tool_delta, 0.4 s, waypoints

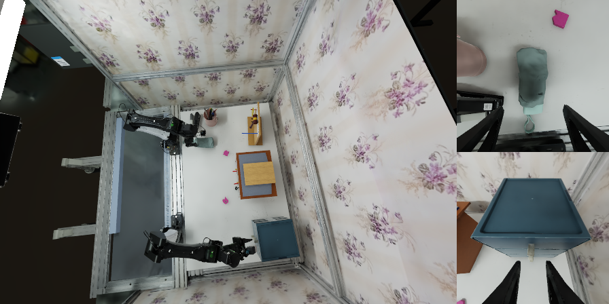R 114 1065 -211, 84 53 11, 13 0 -99, 35. L -224 1172 421, 38 92 1, 2 0 -100, 88. Camera 1279, 0 96 27, 100 0 0

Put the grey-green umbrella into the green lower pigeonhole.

R500500500500500500501 L488500504500495501501
